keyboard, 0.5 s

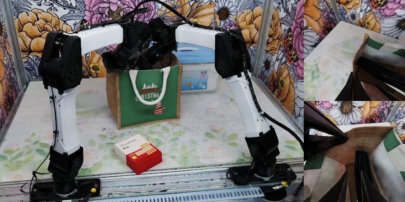R -80 518 1097, -77 63 -7, -6 3 100, 29. L -150 483 1065, -43 67 60, 83 3 56, 6. Camera 717, 0 50 86, 100 0 0

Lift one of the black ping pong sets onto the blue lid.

R> a2 f6 l1 x1 L> x6
